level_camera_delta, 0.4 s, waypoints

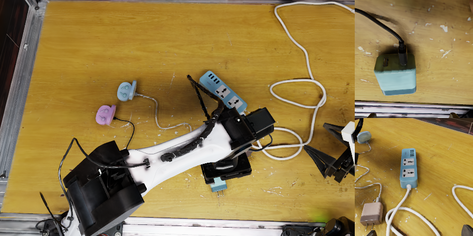R 321 635 169, -64 34 68, 73 1 68, 73. L 112 719 93, 12 95 -29, 97 -6 21, 62. Camera 793, -1 95 33, 100 1 0

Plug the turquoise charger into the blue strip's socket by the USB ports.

R501501500501501499499 L491509492499500507501
